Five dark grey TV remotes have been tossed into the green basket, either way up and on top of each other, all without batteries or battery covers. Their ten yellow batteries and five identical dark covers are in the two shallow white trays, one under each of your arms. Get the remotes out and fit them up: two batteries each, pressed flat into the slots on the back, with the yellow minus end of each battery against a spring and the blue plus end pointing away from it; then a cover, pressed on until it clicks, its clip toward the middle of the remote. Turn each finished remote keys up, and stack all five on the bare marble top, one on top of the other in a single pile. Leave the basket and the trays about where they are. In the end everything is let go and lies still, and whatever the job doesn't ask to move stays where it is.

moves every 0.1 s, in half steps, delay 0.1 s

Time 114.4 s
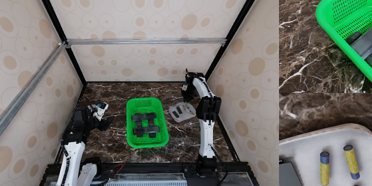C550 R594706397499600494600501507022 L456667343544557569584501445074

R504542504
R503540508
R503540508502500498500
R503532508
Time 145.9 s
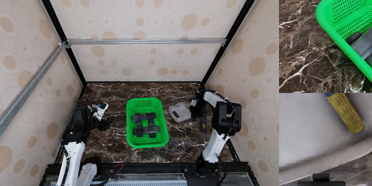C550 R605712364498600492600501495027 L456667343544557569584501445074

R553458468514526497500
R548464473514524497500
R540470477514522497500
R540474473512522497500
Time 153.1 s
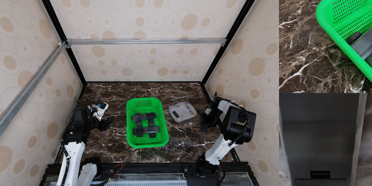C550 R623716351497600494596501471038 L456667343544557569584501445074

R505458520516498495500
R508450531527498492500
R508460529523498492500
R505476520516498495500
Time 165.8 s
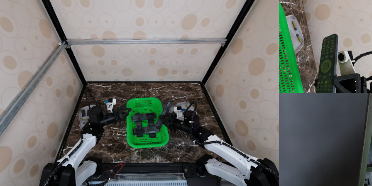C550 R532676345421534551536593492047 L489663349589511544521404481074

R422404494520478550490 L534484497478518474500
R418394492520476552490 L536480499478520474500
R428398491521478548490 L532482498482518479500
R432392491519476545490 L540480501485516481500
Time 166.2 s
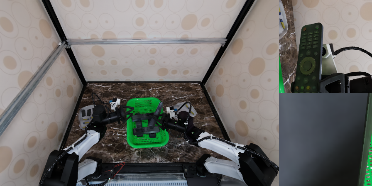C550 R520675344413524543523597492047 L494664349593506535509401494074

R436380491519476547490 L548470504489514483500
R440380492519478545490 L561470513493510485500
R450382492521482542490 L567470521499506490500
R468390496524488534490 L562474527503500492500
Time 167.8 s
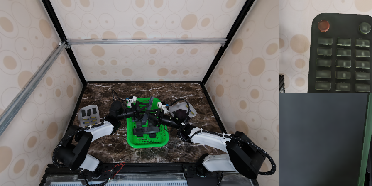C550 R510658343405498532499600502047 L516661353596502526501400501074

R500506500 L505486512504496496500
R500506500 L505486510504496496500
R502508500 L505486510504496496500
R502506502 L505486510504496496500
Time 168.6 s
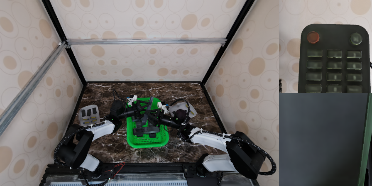C550 R510658342405498532498600502047 L517659354596500528500400499074

R502506500
R502506500
R502506500
R502506500
R500506500
R500504502
hold
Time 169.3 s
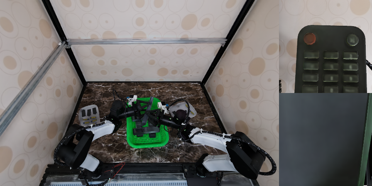C550 R510658342405498532499600502047 L517659354596500528500400499074

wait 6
L500498500
L500498500500500502460
L500498500500500502460
L500500500500500502460
L500500500500500502460
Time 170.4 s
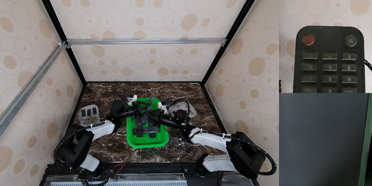C550 R510658342405498532499600502047 L517659354596500528500400499048

L500500498500500500460
L500500498500500500460
hold
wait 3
R500502500498500498529
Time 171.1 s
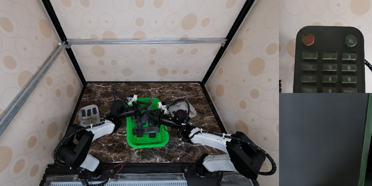C550 R510658342405498532499600501047 L517659354596500528500400499048

R500504500498500498529
R500504500498500498526
L498494500
L496492500
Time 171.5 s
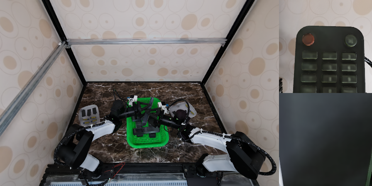C550 R510659342405499532500600501076 L518660354596501528501400501048

L496492500
L498492500
R500496500 L498494500
R500494500 L498494500
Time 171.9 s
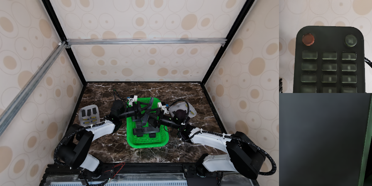C550 R510660342405500532500600501076 L518660354596501528501400501048

R506494498 L498496500
R512494495
R527494490
R541496483
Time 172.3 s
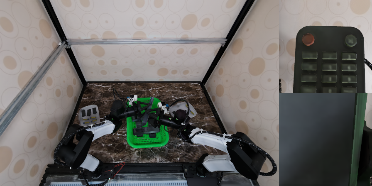C550 R511658342405499532499600502076 L518659354596500528500400499048

R559508482502500498500
R566520481502498494500
R569524495509500485500
R568526505518502479500
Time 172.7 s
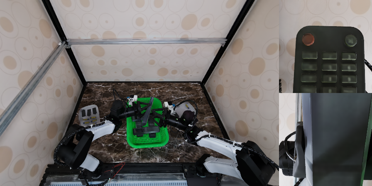C550 R521656342407497536499600506076 L518659354596500528500400499048

R567530521526504472500
R564536529531504466500
R564538535533504462500
R563526537535502460500
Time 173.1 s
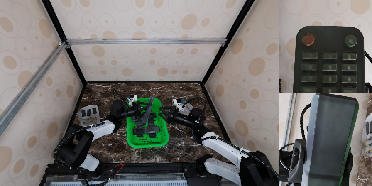C550 R534659349410505544514597518076 L518659354596500528500400499048

R561514539539500461500
R561512539541500461500
R561518539537498461500 L494502500
R561526541535498460500 L488502497
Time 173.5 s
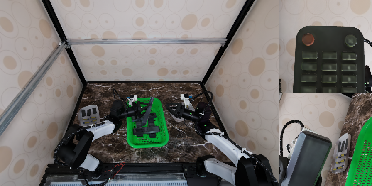C550 R545659358415511551533588535076 L517659354596500528500400499048

R561524543533498460500 L490504493500500504490
R561520541533496460500 L495506490502498506490
R561518541533496460500 L519512489503496512490
R563518543531494462500 L539524485503496516490
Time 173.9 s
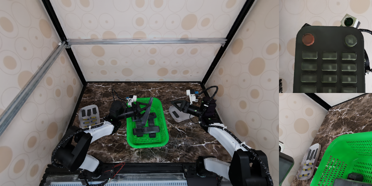C550 R557660367420519558551572547076 L516658353596500529501400497048

R559520540529494462500 L565530487504496522490
R557520540527492464500 L579528492506494527490
R538518523520492473500 L564516505506492523490
R538516525520492475500 L565518513508490525490
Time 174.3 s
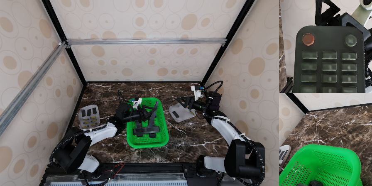C550 R568662375425524562563555555076 L528661347596508528510401494048

R542518527520492475500 L571530511508490529490
R538512527516492479500 L561532513506492527490
R542512529516492477500 L568532505508494529490
R544514529518492475500 L570532505510494533490
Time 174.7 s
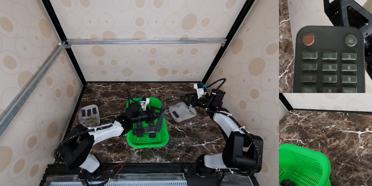C550 R575663381429528564569541559076 L537663346594517530521403490048

R536514525513492481500 L562526509508494529490
R531516518511494485500 L568528503510498531490
R523516514509492487500 L572534501509498535490
R517512511507492490500 L562532505508498531490
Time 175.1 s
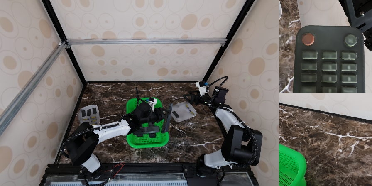C550 R581664385432530567573528562076 L548665346591527533533407484048

R521510516507494490500 L568534497512500533490
R523512516507494490500 L568536497513500537490
R519512511504494494500 L560534502512500533490
R521512514503494492500 L566534497511504535490
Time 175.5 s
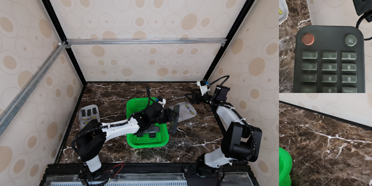C550 R586664389434531568575519564076 L560666344587536533544413477048

R521512514505494492500 L566540497513504541490
R517512511502494494500 L558536500511504535490
R519514509502496494500 L563542493513506539490
R519516511502494494500 L563548489515508543490
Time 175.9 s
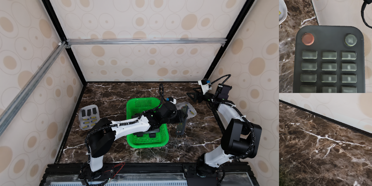C550 R589664391435532569575512565076 L569667342583545533555422470048

R517514511502496496500 L556544496513506539490
R517514511502496496500 L557550490515510543490
R515516509500496496500 L553560490516512549490
R519514513502496494500 L550574496520514552490
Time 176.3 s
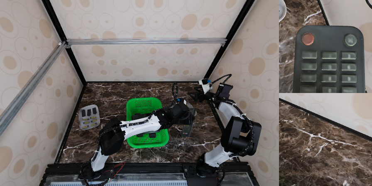C550 R592664394436533570575506566076 L581669342577554534564434460048

R521514514502496494500 L539592491522516556490
R517516511 L511618491522518560490
R515516509500496498500 L498626498522518560490
R512516507 L488628501524520558490
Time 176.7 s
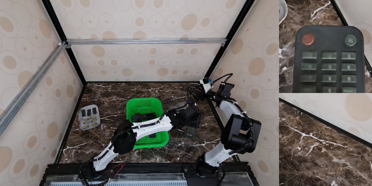C550 R595664396438533571575500566076 L587679340567566534572454448048

R508516505498496500500 L488622503524522554490
R504514500 L490588501517518539490
R502514500496496502500 L492578499517518537490
R502514498496498504500 L496570500518516533490
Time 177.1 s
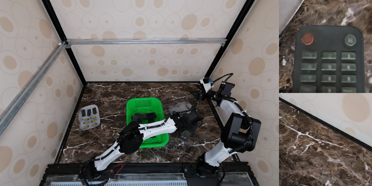C550 R596665397438533571575497566076 L586692340556575535574474438048

R504516500494498504500 L498568500518516531490
R504516500494498506500 L496564498512512527490
R504516500494498504500 L492564497508510527490
R504516498494498504500 L494556500508508525490
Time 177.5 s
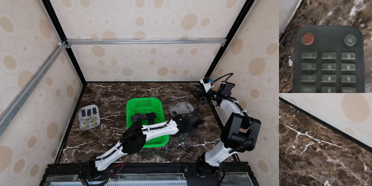C550 R597664397438533571575497566076 L586698340551578536571485431048

R502516498494498506500 L494552502508508523490
R502516500494498506500 L494552500509508521490
R502516500494498506500 L492554497507508521490
R502514498496498506500 L492548497505506518490
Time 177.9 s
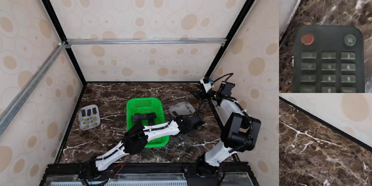C550 R597666398438534571575498566076 L586700341549579538569492428048

R500506498 L494550496505506518490
L494548498505506518490
R496500498 L494546498503504518490
L494540496503502516490
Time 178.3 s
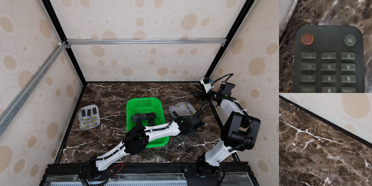C550 R597666397437534570574499567076 L586703341547580538567496426048

L492536495501502514490
L490534495501502512490
L492534495499500512490
L492534497499500512490
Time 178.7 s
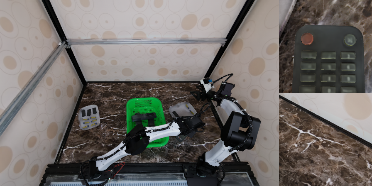C550 R597666397437533570574500567076 L586704341546580539566498425048

L492532497499500510490
L492524495499500508490
L494512498
L498504500
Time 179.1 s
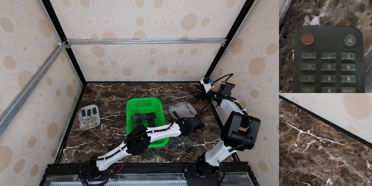C550 R597666397437533570574500567076 L586707341543582538566500425048

hold
hold
hold
hold
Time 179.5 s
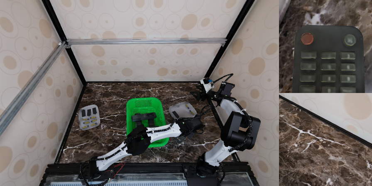C550 R597666397437533570574500567076 L585708340542582538566501425048

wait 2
L502506500
L502514500
L502528500
L500540500
L498546500
L500536500
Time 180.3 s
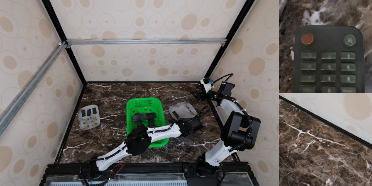C550 R597666397437533570574500567076 L585712340541583538566501425048

L504526502
L506520502
L504524502
L500526500
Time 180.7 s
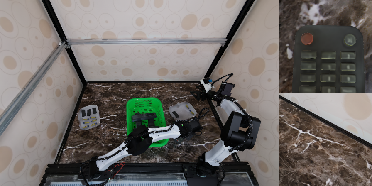C550 R597666397437533570574500567076 L586714341542582539566501425048

L498528500
L498526500
L500520500
L500518500
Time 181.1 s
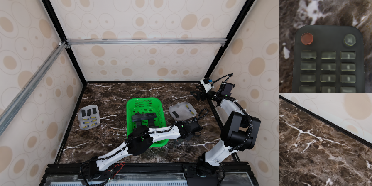C550 R597666397437533570574500567076 L586717341542582538566501425048

L498516500
L498514500
L496514500
L498512500
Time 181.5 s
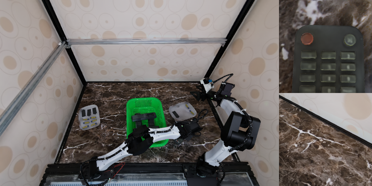C550 R597666397437533570574500567076 L586717341543582539566501425048

L496512500
L498510500
L498506500
hold
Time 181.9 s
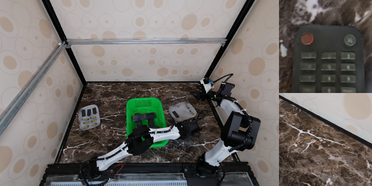C550 R597666397437533570574500567076 L585719340542582538566501425048

hold
L500498500498500500526
L500498500498500500526
L500498498498500500523
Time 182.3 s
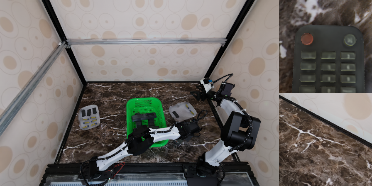C550 R597666397437533570574500567076 L585719341542582539566501425071

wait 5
L496488496
L494480496
L485458487
L474438478500500500500
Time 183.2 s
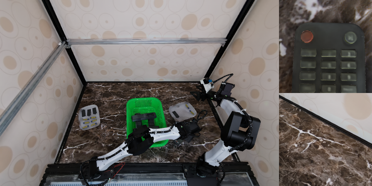C550 R597666397437533570574500567076 L585719340541583538566501425072

L464416469
L463396463
L472400468504500494500
L476422474504498494500
